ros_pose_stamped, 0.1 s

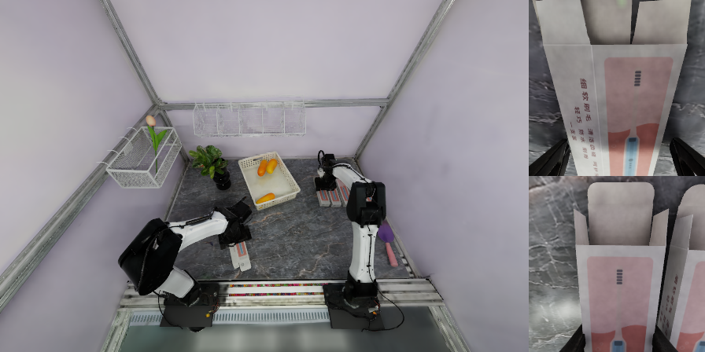R 490 -293 22, 17 -1 -99, 2 -100 1, 48. L 202 155 14, 0 -2 -100, 34 -94 2, 87. Camera -47 22 791, 64 1 -77, 1 -100 0
right_pose: {position: {x: 0.4899, y: -0.2935, z: 0.0222}, orientation: {x: 0.996, y: 0.009, z: 0.086, w: 0.005}}
right_gripper: {position: 0.0476}
left_pose: {position: {x: 0.2018, y: 0.1547, z: 0.0139}, orientation: {x: 0.985, y: 0.170, z: 0.001, w: 0.010}}
left_gripper: {position: 0.0873}

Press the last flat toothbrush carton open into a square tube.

right_pose: {position: {x: 0.4880, y: -0.2935, z: 0.0210}, orientation: {x: 0.996, y: 0.009, z: 0.086, w: 0.004}}
right_gripper: {position: 0.0386}
left_pose: {position: {x: 0.1951, y: 0.1577, z: 0.0081}, orientation: {x: 0.986, y: 0.167, z: -0.005, w: 0.009}}
left_gripper: {position: 0.0865}
